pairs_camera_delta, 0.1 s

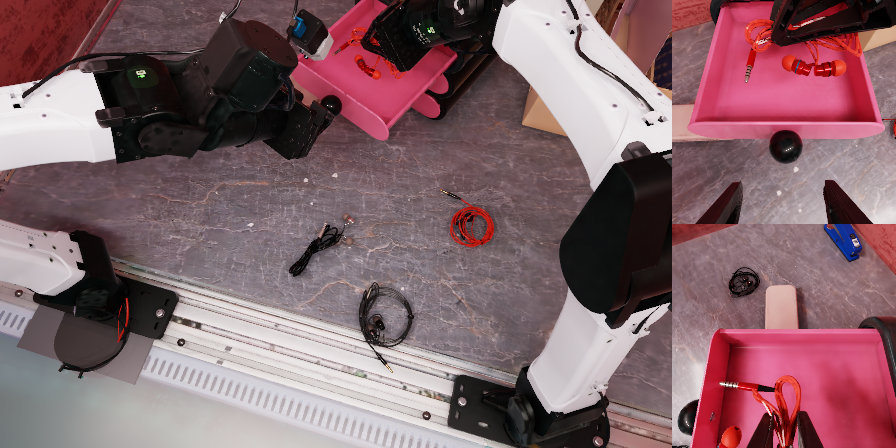R 50 -245 647, -55 -13 83, 64 -70 32, 13. L -35 -148 627, 49 -27 83, 76 60 -25, 52. Camera 704, 0 -40 -92

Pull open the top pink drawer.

R: position x=-8 y=+11 z=+17 rotation rx=-0.1 ry=+0.9 rz=+1.9 grip=-13 | L: position x=+0 y=+0 z=+0 rotation rx=-0.1 ry=+0.0 rz=-0.1 grip=+1
